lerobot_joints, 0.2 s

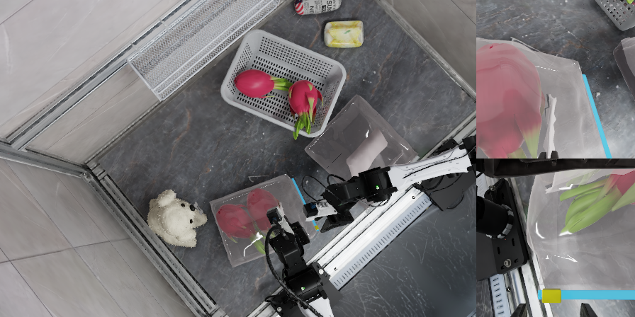R joints 65 100 66 -18 -25 12, 125 129 125, -15 68 -71, 83 -31 -47, 39. L joints -15 39 30 -40 15 -9, 205 206 138, 54 -41 -74, -29 -91 30, 2. Camera 305 304 1351, 11 -9 -99, -65 -76 0
{"right_j1.pos": 65.4, "right_j2.pos": 100.3, "right_j3.pos": 66.4, "right_j4.pos": -18.2, "right_j5.pos": -25.0, "right_j6.pos": 12.2, "right_grip.pos": 41, "left_j1.pos": -14.6, "left_j2.pos": 39.2, "left_j3.pos": 30.0, "left_j4.pos": -40.5, "left_j5.pos": 14.6, "left_j6.pos": -9.0, "left_grip.pos": 2}

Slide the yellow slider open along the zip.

{"right_j1.pos": 66.0, "right_j2.pos": 101.6, "right_j3.pos": 66.7, "right_j4.pos": -16.0, "right_j5.pos": -24.5, "right_j6.pos": 13.5, "right_grip.pos": 41, "left_j1.pos": -14.6, "left_j2.pos": 39.1, "left_j3.pos": 30.0, "left_j4.pos": -40.5, "left_j5.pos": 14.6, "left_j6.pos": -9.1, "left_grip.pos": 0}
